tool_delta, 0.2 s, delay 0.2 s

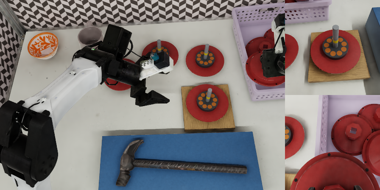R 286 677 453, -5 74 67, 100 -1 8, 37. L -6 700 396, 81 58 -4, -4 -1 -100, 91. Camera 847, -8 88 47, 100 10 0

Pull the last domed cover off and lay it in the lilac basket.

R509545521495505507463 L499499520500500500501
